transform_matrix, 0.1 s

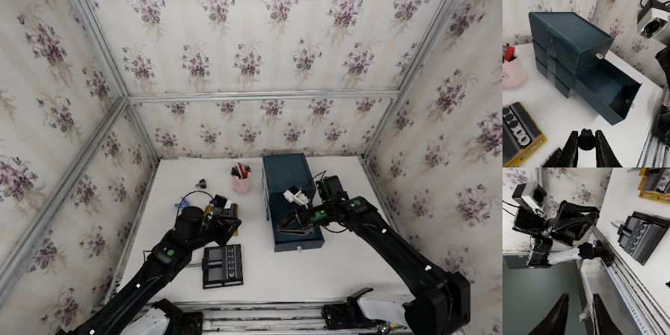R 196 -62 275, -13 94 -30, 21 -27 -94, 24. L 247 77 233, 52 -75 -41, -71 -65 27, 15. Camera -114 34 904, 66 -2 -75, -5 -100 -2
right matrix: 0.969 0.207 -0.132 0.196 0.186 -0.273 0.944 -0.062 0.160 -0.940 -0.303 0.275; gripper: 0.024
left matrix: 0.472 -0.710 0.522 0.247 -0.149 -0.648 -0.747 0.077 0.869 0.275 -0.412 0.233; gripper: 0.015

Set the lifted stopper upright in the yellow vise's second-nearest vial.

right matrix: 0.870 0.400 -0.289 0.189 0.453 -0.415 0.789 -0.096 0.196 -0.817 -0.542 0.247; gripper: 0.025
left matrix: 0.767 -0.458 0.450 0.290 -0.244 -0.857 -0.454 0.105 0.594 0.238 -0.769 0.179; gripper: 0.000
